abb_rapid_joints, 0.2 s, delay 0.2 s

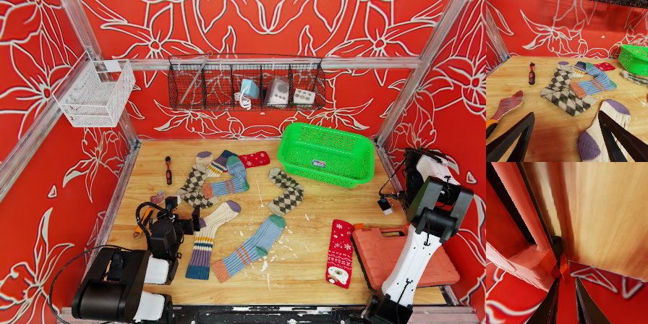R joints -26 132 110 -85 23 -109, 311 -532 50, -41 -22 -88, 91 -12 -39, 21. L joints -4 81 5 61 2 -3, 331 275 90, 96 -10 -25, -9 -99 7, 92. Camera -133 65 875, 65 1 -76, 0 -100 -1
T_ROB_R: MoveAbsJ [-25.6,132.3,110.1,-84.8,22.9,-109.4], vmax, fine, tool0;
T_ROB_R: g_MoveTo 21.2;
T_ROB_L: MoveAbsJ [-3.6,80.8,5.0,61.4,2.0,-2.9], vmax, fine, tool0;
T_ROB_L: g_MoveTo 92.0;

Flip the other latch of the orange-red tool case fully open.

T_ROB_R: MoveAbsJ [-24.8,136.8,112.1,-82.7,22.7,-108.3], vmax, fine, tool0;
T_ROB_R: g_MoveTo 20.0;
